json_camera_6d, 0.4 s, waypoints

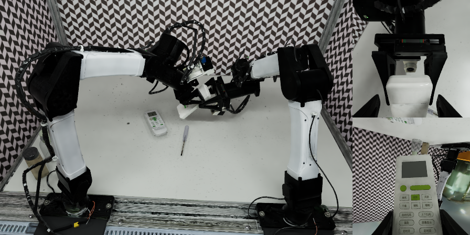R 81 -65 901, -97 24 -3, 21 79 -57, 54. L 72 -84 874, 69 29 66, 21 79 -57, 70. Camera 707, 0 -75 -66
{"right": {"position": [0.081, -0.065, 0.901], "rotation": [0.117, 0.557, 0.822, 0.214, 0.794, -0.569], "gripper": 0.054}, "left": {"position": [0.072, -0.084, 0.874], "rotation": [0.693, -0.532, -0.486, 0.209, 0.794, -0.570], "gripper": 0.070}}

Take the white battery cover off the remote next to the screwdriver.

{"right": {"position": [0.081, -0.064, 0.901], "rotation": [0.117, 0.556, 0.823, 0.214, 0.795, -0.568], "gripper": 0.013}, "left": {"position": [0.081, -0.088, 0.874], "rotation": [0.675, -0.536, -0.507, 0.212, 0.800, -0.562], "gripper": 0.070}}
